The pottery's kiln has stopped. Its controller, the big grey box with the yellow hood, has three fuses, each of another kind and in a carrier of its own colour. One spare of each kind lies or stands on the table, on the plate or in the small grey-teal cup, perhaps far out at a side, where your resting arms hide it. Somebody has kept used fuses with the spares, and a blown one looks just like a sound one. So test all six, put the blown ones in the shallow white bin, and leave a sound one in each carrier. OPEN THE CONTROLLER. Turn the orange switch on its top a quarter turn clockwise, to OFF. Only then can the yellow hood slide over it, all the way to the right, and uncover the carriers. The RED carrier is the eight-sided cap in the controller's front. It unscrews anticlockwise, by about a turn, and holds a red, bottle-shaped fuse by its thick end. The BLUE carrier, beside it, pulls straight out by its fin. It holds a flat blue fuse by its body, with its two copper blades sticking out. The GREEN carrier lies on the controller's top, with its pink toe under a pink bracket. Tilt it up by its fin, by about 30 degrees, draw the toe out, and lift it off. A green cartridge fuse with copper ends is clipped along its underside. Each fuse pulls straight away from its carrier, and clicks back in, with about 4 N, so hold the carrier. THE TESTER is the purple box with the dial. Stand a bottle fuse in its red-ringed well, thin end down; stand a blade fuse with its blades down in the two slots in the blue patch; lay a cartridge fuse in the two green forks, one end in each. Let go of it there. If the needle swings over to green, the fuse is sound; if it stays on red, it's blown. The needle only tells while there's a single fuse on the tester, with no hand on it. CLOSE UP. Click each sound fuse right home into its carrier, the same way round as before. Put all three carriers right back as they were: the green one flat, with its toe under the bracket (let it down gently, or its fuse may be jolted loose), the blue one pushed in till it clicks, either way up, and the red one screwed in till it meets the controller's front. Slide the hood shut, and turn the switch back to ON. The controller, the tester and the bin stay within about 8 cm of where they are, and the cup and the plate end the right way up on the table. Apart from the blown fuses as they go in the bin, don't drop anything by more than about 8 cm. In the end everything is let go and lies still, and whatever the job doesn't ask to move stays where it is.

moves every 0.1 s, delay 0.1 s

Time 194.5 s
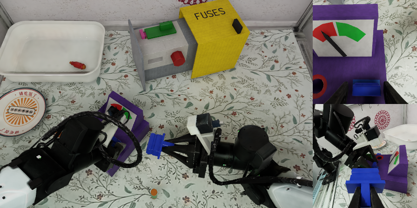C561 R505638297403511520522527594012 L471660307536577553581502441051

L499504499
L499505499499500500460
L498506499499500500460
L498506498499500501466
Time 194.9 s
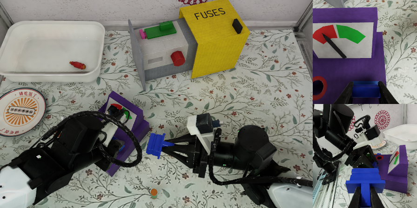C561 R505638297403511520522527594012 L471660308537576553581501441035

L498505498499500501466
L498499498499500501466
L498494498
L498487498
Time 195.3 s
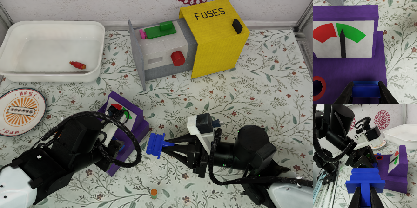C561 R505638297403511520522527594012 L471660308538576553581501441035

L498480498
L498473498
L498469497
L498470497
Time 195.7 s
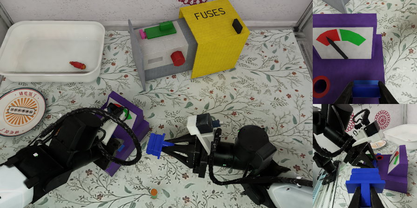C561 R505638297403511520522527594012 L471656308537576553581501441035

L498471497
L490476507500502504490
L482480516501504508490
L475482525502507512490
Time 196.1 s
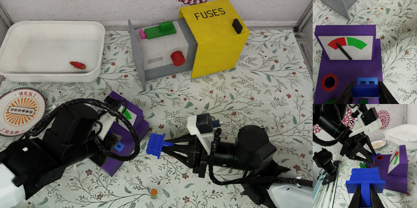C561 R505638297403511520522527594012 L469650309536577552581502442035

L474485527502511514490
L477486525501512514490
L478485525502513513490
L479485526502513513490
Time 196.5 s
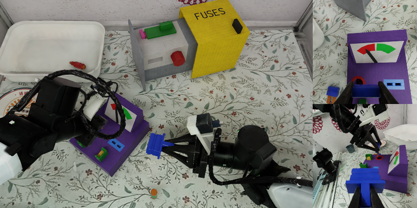C561 R505638297403511520522527594012 L460646319528581552578512439035

L477485528502513513490
L476485530502513512490
L477486531503513512490
L477486531503512511490
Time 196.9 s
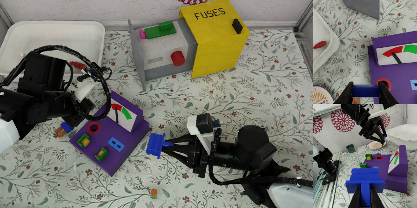C561 R505638297403511520522527594012 L451643330522583551571522434035

L487489520502510508490
L486489521502510508490
L484490524502511509490
L478489532503511510490
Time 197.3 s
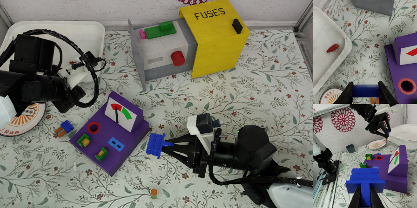C561 R505638297403511520522527594012 L444641339518584552564530429035

L485491523503509508490
L487493522503509508490
L486494525503510509490
L479493535504510511490
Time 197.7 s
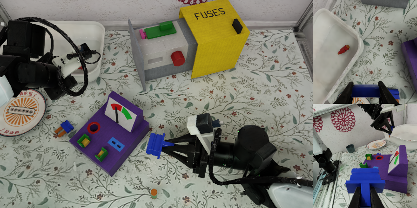C561 R505638297403511520522527594012 L438641348515584552556537426035

L484493526503508508490
L484495525504508509490
L483496528504509510490
L478498537505509512490
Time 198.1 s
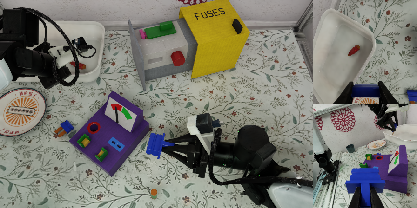C561 R505638297403511520522527594012 L432641357512584554548542423035

L483497529504507510490
L483500528504507511490
L483500531505508511490
L478502539505508513490
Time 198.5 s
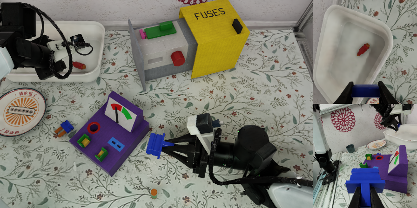C561 R505638297403511520522527594012 L427644366508583554538548421035

L475508541505508513490
L476510540504508513490
L477512539504508513490
L478513538504507513490
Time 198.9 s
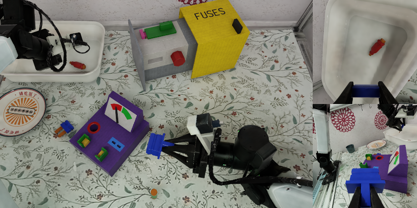C561 R505638297403511520522527594012 L420649378504583556527553420035

L479516536503507512490
L479517535502507512490
L485509526502505509490
L487510521502504508490
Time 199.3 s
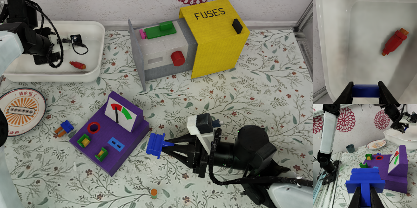C561 R505638297403511520522527594012 L414657389499582557517556419035

L489509518502503507490
L490510520502503506490
L490511519501502505490
L490509515501502505490
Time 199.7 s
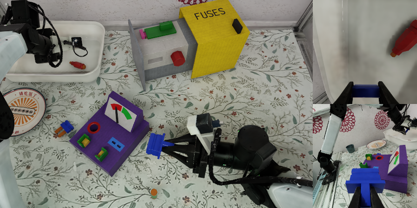C561 R505638297403511520522527594012 L411662394497582557511557419035

L493503511501501504490
L495501508501501503490
L496501508
L496503508
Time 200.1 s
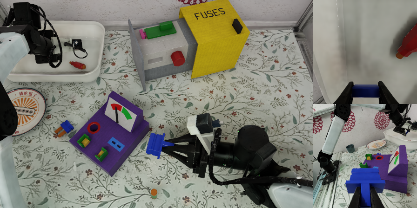C561 R505638297403511520522527594012 L409665396496582557509557418035

L496505508
L496505508
L496504508
L497500507
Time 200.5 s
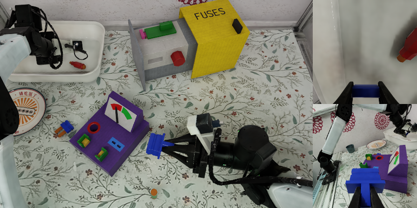C561 R505638297403511520522527594012 L409668397496582556508557418035

L497498507
L498496506502500502526
L498496505502500502526
L498496504501500502523
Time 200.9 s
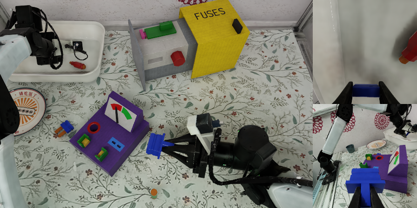C561 R505638297403511520522527594012 L409669397496582557508557418048

L498497503
L499497503
L499498502
hold
